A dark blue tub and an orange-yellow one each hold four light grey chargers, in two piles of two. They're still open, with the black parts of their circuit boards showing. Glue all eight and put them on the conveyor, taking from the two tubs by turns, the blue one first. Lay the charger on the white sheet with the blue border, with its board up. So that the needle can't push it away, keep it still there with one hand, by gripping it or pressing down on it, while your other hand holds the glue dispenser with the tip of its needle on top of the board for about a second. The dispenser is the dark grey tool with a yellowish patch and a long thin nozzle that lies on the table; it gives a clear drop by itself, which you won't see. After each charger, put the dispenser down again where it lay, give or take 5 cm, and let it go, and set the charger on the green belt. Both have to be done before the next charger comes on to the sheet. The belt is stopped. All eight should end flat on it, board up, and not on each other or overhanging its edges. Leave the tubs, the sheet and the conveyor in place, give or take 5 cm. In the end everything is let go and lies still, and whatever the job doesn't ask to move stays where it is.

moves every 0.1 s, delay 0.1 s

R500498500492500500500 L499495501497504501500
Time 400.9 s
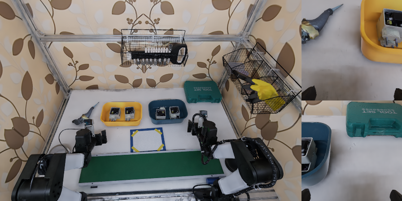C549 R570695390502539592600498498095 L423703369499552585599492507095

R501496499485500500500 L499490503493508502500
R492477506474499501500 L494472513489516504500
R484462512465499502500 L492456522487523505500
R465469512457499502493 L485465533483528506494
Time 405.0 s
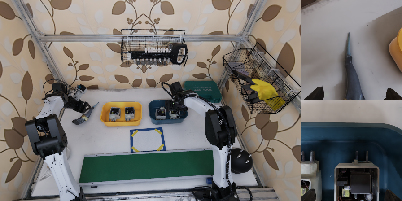C549 R538706414497590543600500506083 L398692410530578555589498455076

R503515504
R504508502
R504504502501500500488
R505504501500500500488
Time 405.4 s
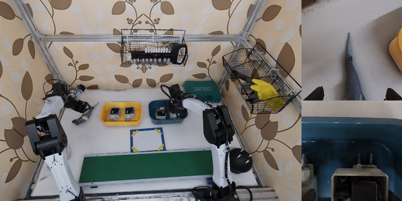C549 R538708415498590543600500506075 L398692410530578555589498455076

R504505500500500500493
R503505500
R503505500
R503504499
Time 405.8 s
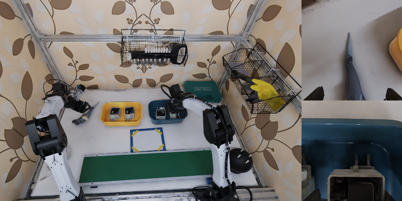C549 R538708415498590544600500506071 L398692410530578555589498455076

R503503499500500500460
R502502499500500500460
R499501499499499500460
R499501498499500500460
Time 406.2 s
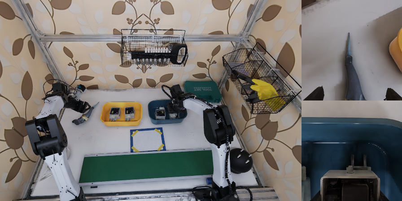C549 R539709416498590544600500506059 L398692410530578555589498455076

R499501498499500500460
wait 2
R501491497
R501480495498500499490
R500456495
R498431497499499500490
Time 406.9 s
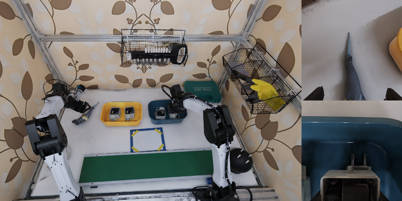C549 R539707414498592540600499506059 L398692410530578555589498455076

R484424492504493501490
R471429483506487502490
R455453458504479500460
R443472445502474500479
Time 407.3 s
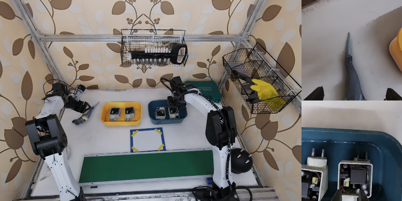C549 R532691411493590543599500516017 L398692410530578555589498455076

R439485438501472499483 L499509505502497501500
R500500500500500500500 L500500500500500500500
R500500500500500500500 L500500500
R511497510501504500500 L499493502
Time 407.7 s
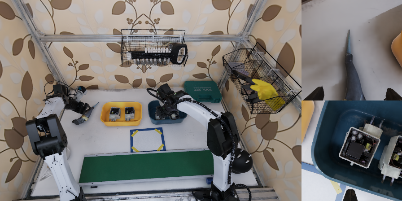C549 R522692399487592538595501531000 L398694409529578555590498456076

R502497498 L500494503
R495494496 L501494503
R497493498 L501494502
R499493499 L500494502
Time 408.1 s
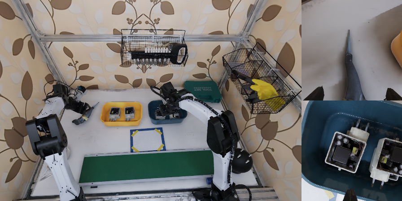C549 R522693399487592537595501532000 L398694409529578555590498456076

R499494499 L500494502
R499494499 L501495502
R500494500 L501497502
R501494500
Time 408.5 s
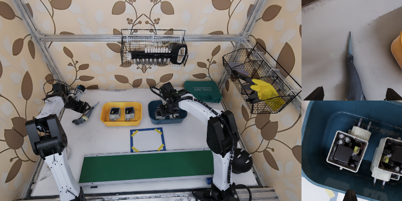C549 R521693398487592537595500532000 L397692410529578556590498456076

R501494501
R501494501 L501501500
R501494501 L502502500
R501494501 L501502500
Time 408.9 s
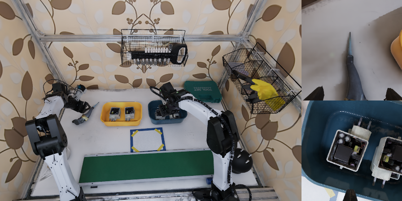C549 R521693398487592537595500532000 L397692410529578556590498456076

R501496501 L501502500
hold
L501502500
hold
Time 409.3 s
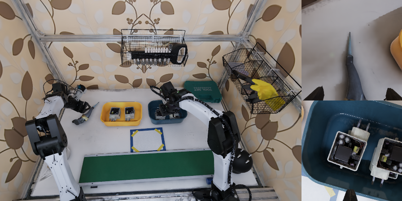C549 R521691398487592538595500532000 L398692410529578556590498455076

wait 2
R509498505501505500521 L500502500
R518496509501510500521
R534492520504517501540
R546487531506523502540
R545495533506521502540
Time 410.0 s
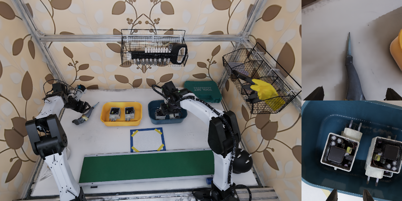C549 R528691402492591540598500521051 L398692410529578555589498455076

R535503531506517502532
R517517520502509501519
R507527513499505500507
R501528507498502499500
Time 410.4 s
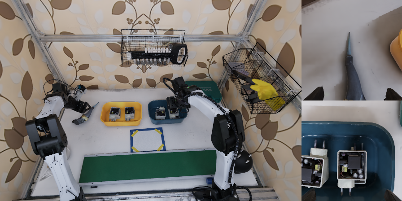C549 R538689409496589546600501507082 L398692410530578555589498455076

R501527504497501499500
R502522503497501499500
R502520503
R501520502497501499500
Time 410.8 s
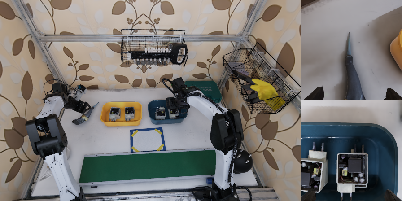C549 R538691410496589546600501507082 L398692410529578555589498455076

R501520502497501499500
R501517501
R501511500
R501504500
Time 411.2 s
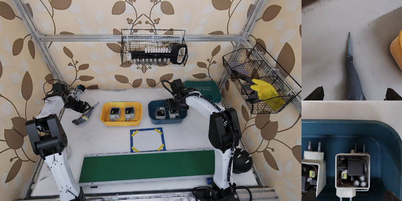C549 R538696410497590543600500506082 L398692410529578555589498455076

hold
hold
hold
hold
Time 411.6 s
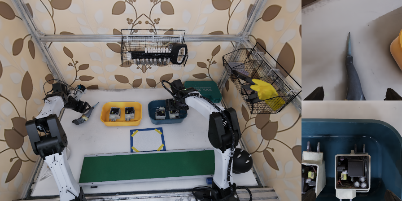C549 R538696411497590544600500506082 L398692410529578555589498455076

R500509506502500500500
R499518514504500501500
R499530515502500501500
R500538514500500500500
R502532511
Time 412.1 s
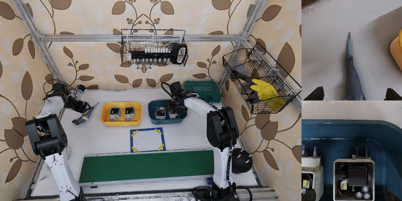C549 R537704413497590544600500506082 L398692410529578555589498455076

R503523508499500500500
R502509507
R501501506
R500497505
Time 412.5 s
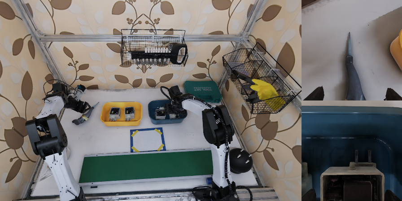C549 R538711414498591542600499505082 L398692410529578555589498455076

R500497504
R500497504
R500497504
R501497503
R500497503
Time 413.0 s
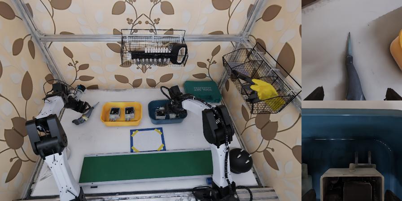C549 R538711414498590543600500505082 L398692410529578555589498455076

R499497503
R498497502
R498498502
hold
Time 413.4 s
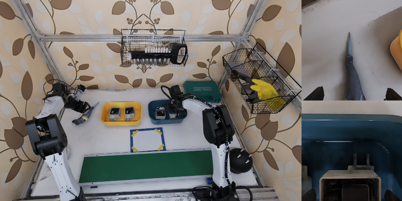C549 R538710415498590543600500505082 L398692410529578555589498455076

hold
hold
hold
hold
R500501499500500500482
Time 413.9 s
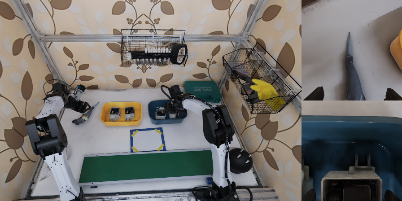C549 R538710415497590543600500505082 L398692410529578555589498455076

R500500499500500500482
R500500499500500500489
hold
hold
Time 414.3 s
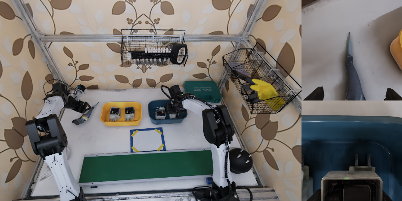C549 R538710415497590543600500505065 L398692410529578555589498455076

hold
R500501499500500500460
R500500499500500500460
R500500499500500500460
R500500499500500500460
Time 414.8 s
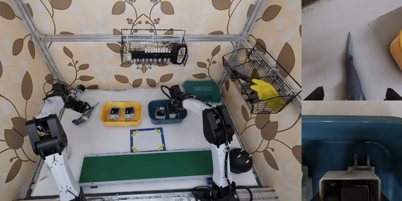C549 R538710415498590543600500505059 L398692410529578555589498455076

R500501499500500500460
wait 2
R500490497
R501480495498500499490
R500455496499499499490
R499430497
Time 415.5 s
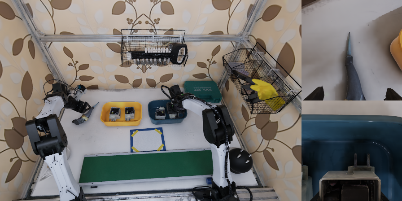C549 R539707414499592540600499506059 L398692410529578555589498455076

R484423492504492501490
R471426482506486502490
R455451458503479501490 L498506508504497501500
R442470444501474500490 L496512515507495502500
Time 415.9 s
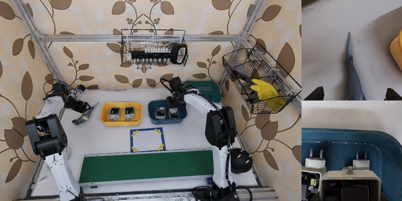C549 R533691411494590544599499514059 L398693410529578556590498456076

R436484437500471500490 L499530512505494502500
R437488438501470501490 L503541509502495502500
R435482449505471503490 L505545507500496501495
R432475457510471506490 L505542507499497501495
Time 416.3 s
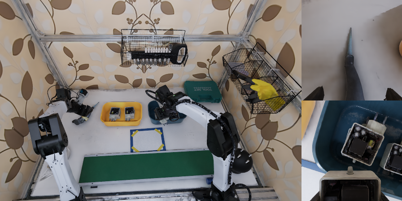C549 R512694388484593534590499545059 L399706410528577557591497458074

R432484465512474509490 L501527507500497502495
R435497467511477509490 L498515508501497502500
R458522475507484506490 L497504507502498502500
R478540484503491503490 L497501506502498502500
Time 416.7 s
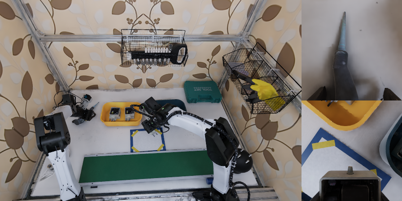C549 R492700372471590532574500567059 L400714411528578556591496460070

R493539494502496501490 L498500504
R498533501501499500490 L498501503
R494514505503499502490 L498501502
R492500508504499503490 L498501502
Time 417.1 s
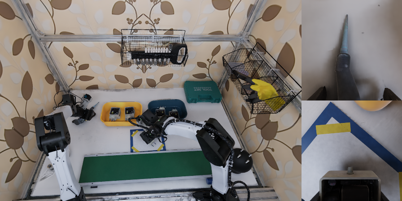C549 R494712368473592528572500569059 L400714412527578557592497460070

R492493508504499504490 L499501501
R493493507503500503490
R495493505503500502490
R496494505
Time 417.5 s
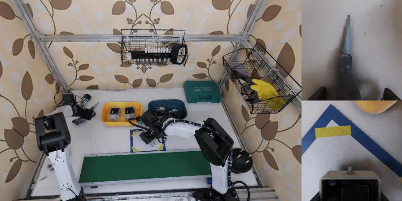C549 R492712369471591530572500569059 L400714412526578557592498461070

R496494504
R497495504
R498495503
R498495503
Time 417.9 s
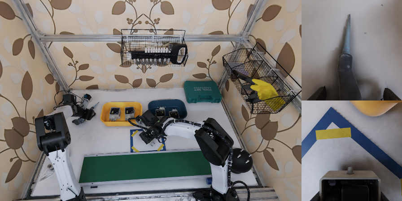C549 R492711370470590531572500569059 L400714412526578557592498461070

R498496502
R498496502
R499496503
R499496503
R499497502
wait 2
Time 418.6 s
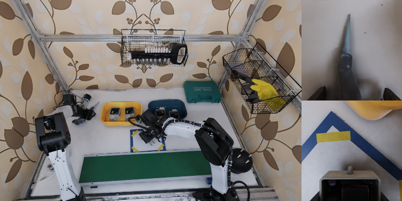C549 R491710370470590532572500569059 L400714412526578557592498461070

hold
R499505502500500501490
R497511503501500502490
R497518502
R500525499
R505532494497500497490
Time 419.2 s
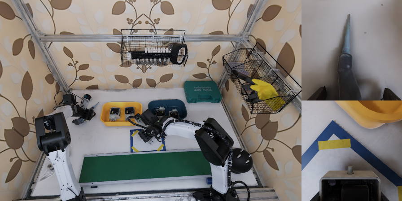C549 R489710372467588535572500569059 L400714412526578557592498461070

R508533491495500496490
R507523492496500496490 L498500501500500500460
R506512493497500497490 L497500502500500500460
R505509494497500498490 L497500502500500500460
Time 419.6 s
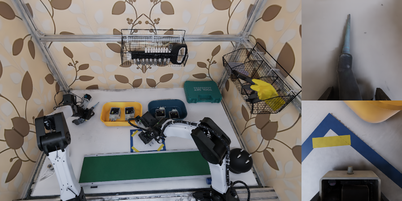C549 R490714372468589533572500569059 L399714412525578558592499461037

R506509494497500498490 L498501501499501500464
R505510494497500498490 L499500501500501500465
R505509494497500498490 L499500501500501500465
R505509494497500498490 L500492499499501499490
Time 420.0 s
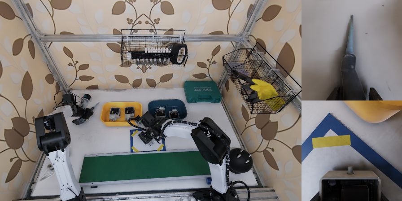C549 R490714372468589533572500569059 L399714412526578557592498461036

R505509494497500498490 L500483498498501499490
R505509494497500498490 L501457498
R505509494497500498490 L502433499500503500490
R505509494497500498490 L511414491505513504490
R503507496 L520399484512524508490
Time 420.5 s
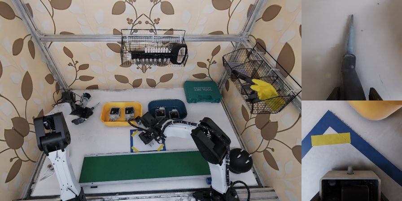C549 R491715371469589532572500569059 L400708410528582551591494459036

R502505498 L534409465515536511490
R501503499 L544422454518544512490
R501502499 L553443444518549513490
R501502499 L557462439516551513490
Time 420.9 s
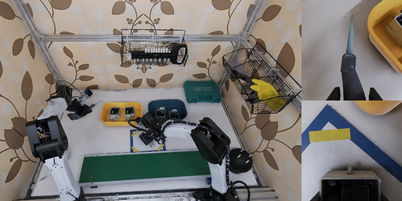C549 R491716371470590532572500569059 L412691395537582544567509427036

R501502499 L555470444517550513490
R501502499 L553469449519549513490
R501502499 L558473459520542510490
R501502499 L564478466520536507490
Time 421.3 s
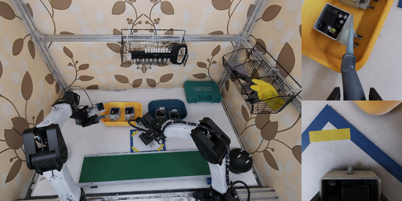C549 R491716371470590532572500569059 L427690380544584532531519407036

R500502499 L573494471516526503490
R501502500 L576506476512518501490
R501502499 L570507483509511500490
R500502499 L563501492509506499490
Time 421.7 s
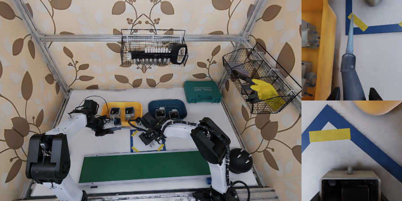C549 R491716371470590532572500569059 L453699366550585520503521402036

R500502499 L545490502510502498490
L533486507510500497490
L516483510509497497490
L507482511508497498490
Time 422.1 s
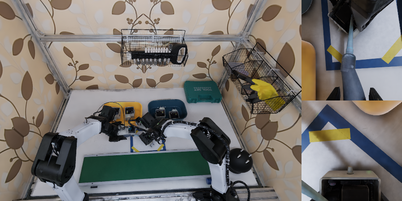C549 R491716371470590532572500569059 L465701364551584519499523403036

L502482510508497498490
L502481510508499498490
L503481509507499498490
L503480508507500498490
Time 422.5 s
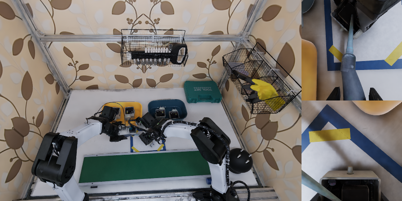C549 R491716371470590532572500569059 L465702365550584521501523403036

L503481508507500498490
L503482507506500498490
L503488506505500499490
L502494504
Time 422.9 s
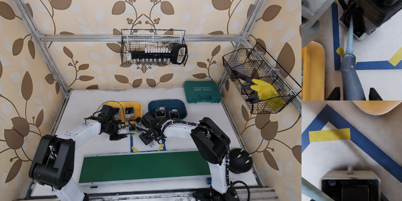C549 R491716371470590532572500569059 L465698366551582525501528404036

L501498503
L500499502
L500499502
L500499502
L500499502
hold
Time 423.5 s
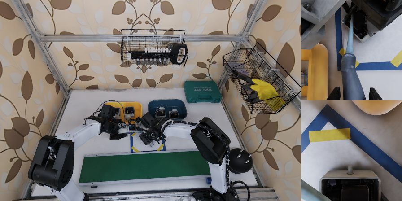C549 R491716371470590532572500569059 L466697367551582526501530404036

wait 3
L499510498497500500490
L499519497494500501490
L499525496492500502490
L499530495491500502490
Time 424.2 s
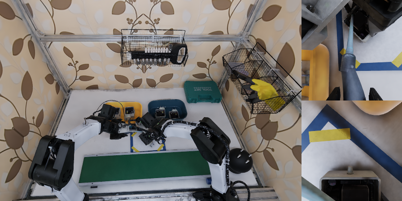C549 R491716371470590532572500569059 L466699367551583525501528404036

L498523495493500502490
L499514496495500501490
L499509497497500500490
L499508497497500500490
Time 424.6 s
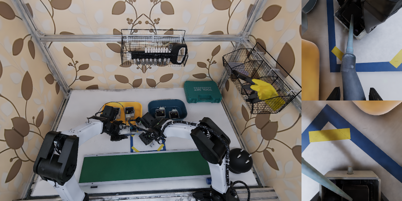C549 R491716371470590532572500569059 L466703366550584521501524403036

L499508497497500500490
L499509496497500500490
L499508496497500500490
L500507496
L500507496
L500507496
L499506497
L499505497
L499504496
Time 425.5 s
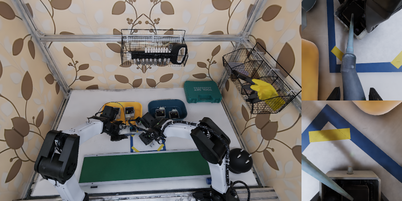C549 R491716371470590532572500569059 L465704367550584521502523403036

L499502495
L499502495
L499502495
L499502496
L499502496
L499502496
L499502496
L499502496
L499502497
L499501497
L499501497
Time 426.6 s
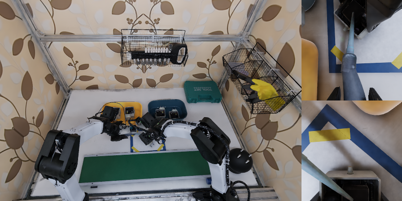C549 R491716371470590532572500569059 L465704367550584521502523403035

L500501497
L499501497
L499501497
L500501497
L500501497
L500500497
L499501497
L499501497
L499500497
L500500497
L500500498
L499500498
L500501498
L502491497502501500490
L503480497505501499490
L492473497506502498490
